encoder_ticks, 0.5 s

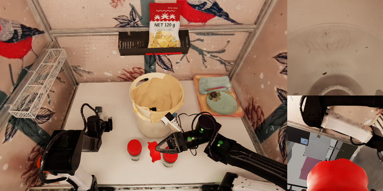R joints 47 59 37 19 -58 69, 99 8 312, -25 97 -3, 31 6 -95, 64. L joints -1 93 22 43 0 0, 384 296 61, 87 -2 -50, -3 -100 -1, 74. Camera -125 50 876, 64 1 -77, -1 -100 -2
2584,2714,2467,2266,1394,2830,64,2040,3111,2300,2532,2052,2051,74

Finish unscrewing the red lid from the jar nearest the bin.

2610,2826,2392,2672,1376,3147,53,2038,3129,2283,2581,2054,2045,94
